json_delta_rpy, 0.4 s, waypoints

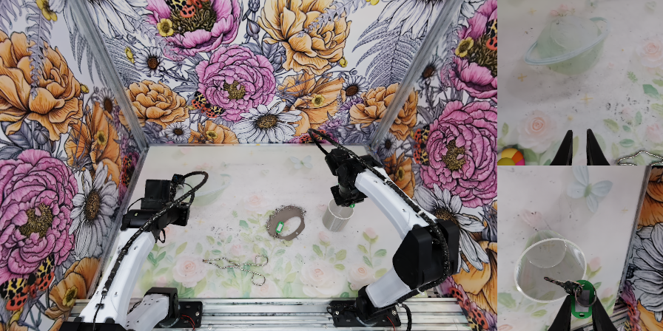R 311 -293 170, 19 -37 -91, 9 -92 39, 20. L 276 277 175, 59 -12 -80, -20 -98 0, 14. Camera -138 58 886, 65 0 -76, 0 -100 0

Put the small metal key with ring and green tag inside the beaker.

{"right": {"position": {"x": 4.1, "y": 12.5, "z": -15.7}, "rotation": {"roll": 21.4, "pitch": 11.6, "yaw": 2.5}, "grip": 0.16}, "left": {"position": {"x": -0.2, "y": 0.1, "z": -0.2}, "grip": 0.16}}
